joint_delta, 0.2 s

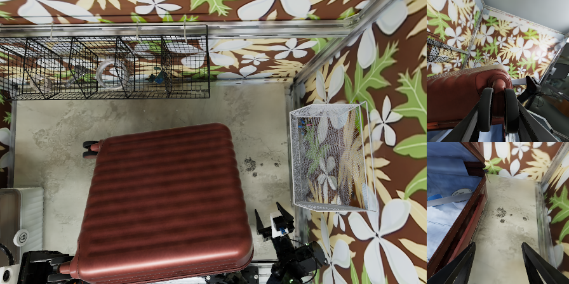R joints -51 70 36 -22 -53 -50, 273 -420 124, 82 26 -51, 29 -96 -2, 72. L joints -11 49 31 49 60 -52, 202 115 377, 26 -94 24, -91 -15 39, 47. Camera 449 -241 933, 7 0 -100, -2 -100 0

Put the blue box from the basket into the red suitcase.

R499500504499500504501 L481439437390600638455
